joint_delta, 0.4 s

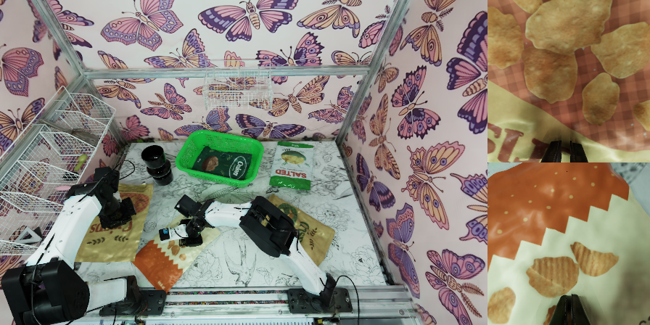R joints 60 130 91 -27 -26 -45, 192 176 19, -21 55 -81, 94 35 -1, 6. L joints 9 74 59 -67 -4 -21, 231 352 143, 15 8 -99, 50 -86 1, 6. Camera -124 -62 888, 63 0 -77, -1 -100 -1

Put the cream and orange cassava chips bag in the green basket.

R482508603398493483498 L500500500500500500499
